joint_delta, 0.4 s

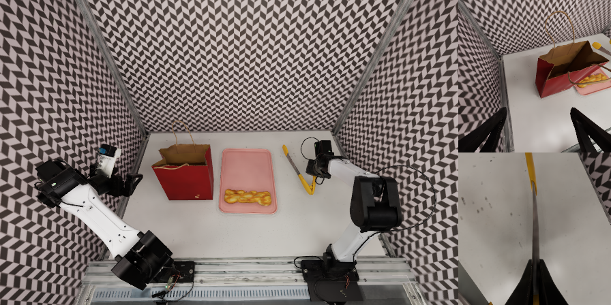R joints -1 100 64 -26 11 17, 407 -347 66, 44 -21 -87, -37 -93 4, 11. L joints 54 71 86 -83 51 62, 238 405 320, 76 -26 -60, -32 -95 2, 93. Camera -131 62 879, 63 1 -78, -1 -100 -1

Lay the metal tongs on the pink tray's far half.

R552533554514454395489 L500500500500500500501
